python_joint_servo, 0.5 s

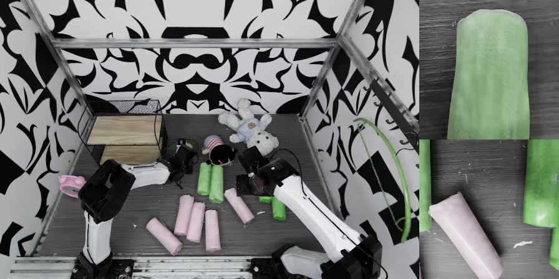R joints 30 70 65 -69 10 29, 229 -206 168, 33 0 -94, 0 -100 0, 69. L joints -37 117 70 -4 -23 -27, 427 54 27, 69 -4 -72, -6 -100 0, 43. Camera -127 -44 899, 62 -2 -79, -1 -100 2
right.servo_j([0.526, 1.217, 1.130, -1.213, 0.166, 0.508])
right.gripper.move(0.069)
left.servo_j([-0.654, 2.041, 1.213, -0.068, -0.406, -0.480])
left.gripper.move(0.043)

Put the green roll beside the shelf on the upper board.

right.gripper.move(0.070)
left.servo_j([-0.698, 1.798, 1.298, -0.433, -0.423, -0.510])
left.gripper.move(0.000)
